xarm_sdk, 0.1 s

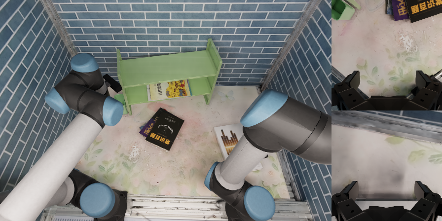R 297 -442 44, 8 -39 -92, -98 -20 0, 85. L 328 302 304, -3 0 -100, -68 -74 2, 85. Camera -113 29 1000, 55 3 -83, 2 -100 -2
right.set_servo_cartesian([297.0, -441.8, 43.5, 179.7, -23.6, -78.3])
right.set_gripper_position(848)
left.set_servo_cartesian([327.7, 301.9, 304.4, 179.1, 1.2, -42.7])
left.set_gripper_position(849)

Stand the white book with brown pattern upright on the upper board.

right.set_servo_cartesian([295.9, -440.1, 23.4, 179.8, -23.7, -78.5])
right.set_gripper_position(849)
